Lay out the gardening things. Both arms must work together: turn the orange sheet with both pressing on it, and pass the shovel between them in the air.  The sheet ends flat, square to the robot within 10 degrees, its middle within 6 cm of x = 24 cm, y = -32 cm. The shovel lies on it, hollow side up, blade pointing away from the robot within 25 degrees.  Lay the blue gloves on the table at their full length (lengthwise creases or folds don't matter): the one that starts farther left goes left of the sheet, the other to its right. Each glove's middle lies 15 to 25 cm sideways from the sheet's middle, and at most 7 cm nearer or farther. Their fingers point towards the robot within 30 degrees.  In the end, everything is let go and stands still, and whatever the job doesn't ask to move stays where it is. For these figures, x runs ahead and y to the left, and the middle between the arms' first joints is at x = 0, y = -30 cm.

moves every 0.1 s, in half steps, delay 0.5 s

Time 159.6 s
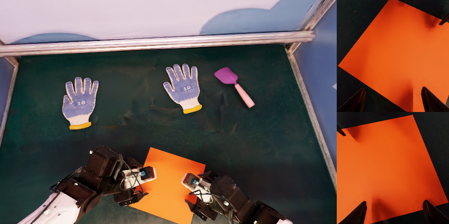C567 R521687262446577532551500586084 L482685269562577515522501402083

L500500498
hold
hold
hold
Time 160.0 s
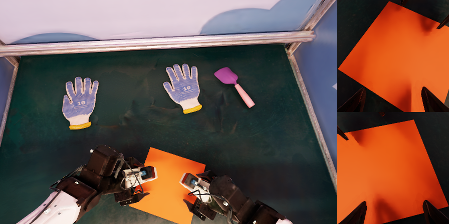C567 R519686262444576532550500586084 L483684268564576513520500402083

R502508500 L500508502
R504516500 L502514504
R504530502 L502528506
R504540504 L503536508
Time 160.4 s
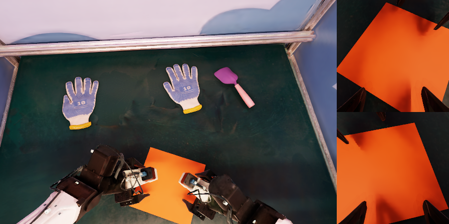C567 R518685262443576532550501587084 L484684268564576512519500402083

R506544504 L505538508
R510544503 L504538506
R508526505504500504500 L502528502
R510524499 L500520498
R515522493 L495520492
R519522491 L493518489
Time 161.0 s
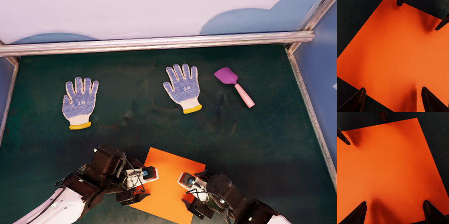C567 R518689262444577531549501587084 L484688268564576511519498402083

R520524501496492494500 L491518487498486502500
R521524511496480494500 L491518485498474504500
R520522525496466494500 L491518483498460504500
R518524529497460492500 L489518483496454506500
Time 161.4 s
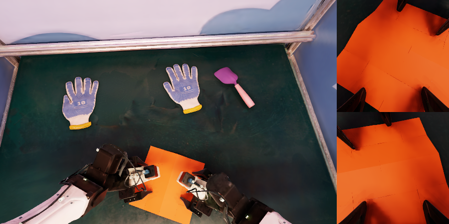C567 R517691264441574532548500588084 L485690270565575512518500402083

R517524515495466490500 L485520487495458508500
R516524503495466490500 L480520493493458508500
R516524499495470488500 L478520495495460508500
R516524501493472487500 L476520494495462508500
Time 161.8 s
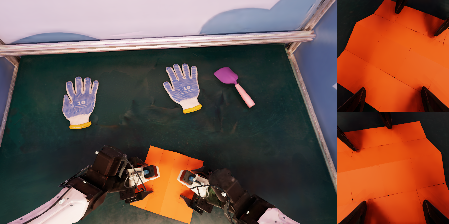C567 R517691267437572529543501590083 L486690270566573516523501403083

R516524499493476487500 L474520494495464508500
R516524495493480489500 L474520494495468508500
R518524495495482490500 L474520494495468510500
R518524497495482490500 L474520494495468510500
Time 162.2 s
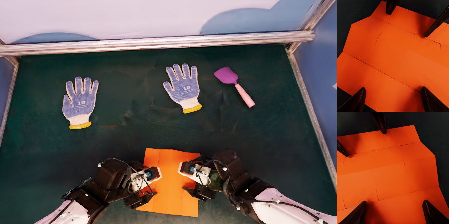C567 R517691273433571519528500596083 L488690268564573526537500407083

R516524499495482488500 L472520494495468508500
R518524495493488487500 L470520494495474508500
R519524491495494488500 L470520494495478508500
R521524487493498487500 L470520494495482508500
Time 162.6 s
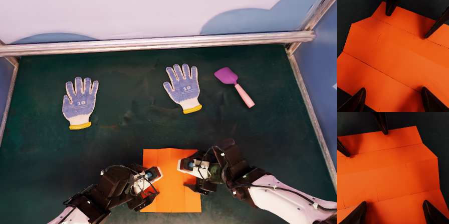C567 R516691276431572511516500599083 L488690268561573532547500412083

R521524487493500489500 L470520494497484508500
R521524487493502489500 L470520494497486508500
R519524487493502489500 L472520492495488510500
R519524487493502489500 L476520492495492510500
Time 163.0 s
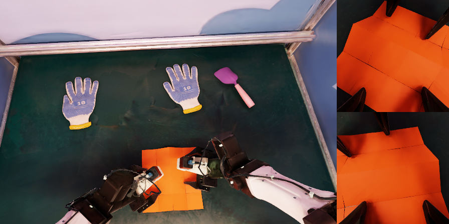C567 R516691277430572506507499600083 L489690268558573536553499415083

R517522487493502489500 L480518493495494510500
R517522487493502489500 L483518491495498508500
R517522487493502489500 L485518491495498508500
R517522487493502489500 L487516491493500508500
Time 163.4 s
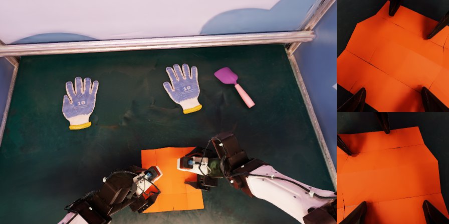C567 R516691277430572505506499600083 L488690268557572539556499417083

R515520489495502490500 L487516491493500508500
R515520489495502492500 L487516491493500508500
R515518489495502492500 L489516491493500508500
R515520489495502492500 L489516491493500508500
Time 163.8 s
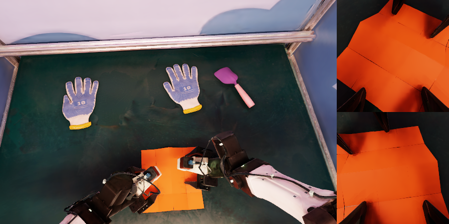C567 R516691277430572505506499600083 L487691268556573540558500419083

R515518489495502492500 L489516491494500506500
R515518489495502492500 L489516491494500506500
R515510489495502492500 L489508491494500506500
R515502489495502492500 L489500491494500506500
R520480495493504489493 L489482491492500503500
R524460504493508489493 L492464493490500501500
R533442522493516489492 L498450498486498493494
R533426540495520492495 L512434507487498481494
R525422550500520498500 L525426518494500474500
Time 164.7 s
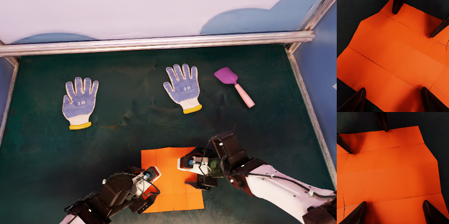C567 R516691277430572505506499600083 L487691268555573540559500419083

R524428560500522498500 L539420523494502466500
R528438562498524498500 L546416525495504460500
R533442572498528498500 L550412527493502453500
R520454555498522502500 L550418527501504458500
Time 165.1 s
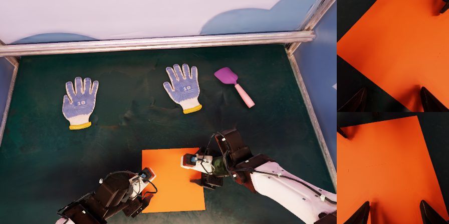C567 R522689278437578504511504599074 L481691264549580535562497422079

R522470554496524502492 L550416527501504458500
R526480558494526500492 L550412527501504456500
R533476576496530498500 L548406533497502454500
R523472568500524502500 L550410533503506456500
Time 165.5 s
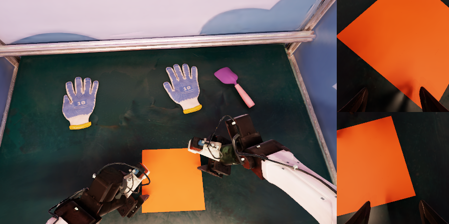C567 R528681287442581510522504598072 L479688263550581529567485427077

R523472568500524502500 L550408531503506456500
R525476570500526500500 L548410527501506456500
R532478584498530498500 L544406529499504454500
R523478570502524500500 L544408531505504458500
